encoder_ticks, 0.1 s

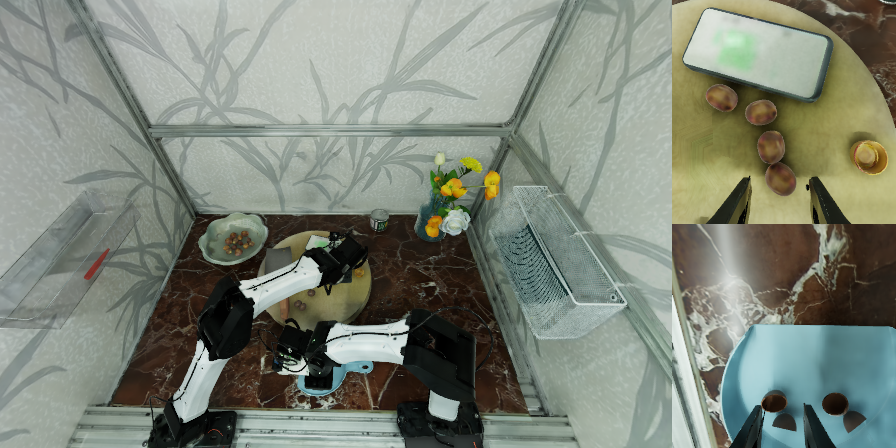R joints 69 100 60 -44 -2 -17, 107 -4 41, 1 12 -99, 100 -7 0, 31. L joints -50 129 109 -45 -27 -42, 393 -58 101, 57 -1 -82, -4 -100 -2, 41. Camera -112 -62 888, 67 -1 -75, -3 -100 -2
2836,3189,2735,1552,2024,1860,31,1482,3517,3290,1535,1742,1569,41

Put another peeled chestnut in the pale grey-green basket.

2836,3189,2735,1552,2024,1860,30,1482,3517,3273,1550,1747,1571,41
